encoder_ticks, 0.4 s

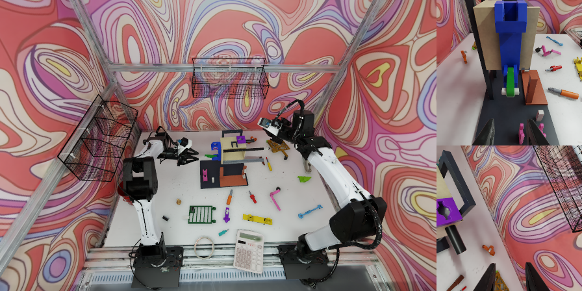R joints 11 88 84 -21 -20 -57, 448 -168 334, 78 48 -40, 61 -42 68, 29. L joints 3 121 92 -59 74 88, 413 160 163, 6 -96 -28, -100 -6 -1, 31. Camera -123 65 890, 64 -2 -77, -2 -100 1
2170,3047,3005,1808,1824,1395,29,2080,3429,3099,1381,2885,3053,31

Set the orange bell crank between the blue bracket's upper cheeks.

2108,3108,2962,1927,1801,1501,29,2080,3429,3099,1381,2885,3053,32
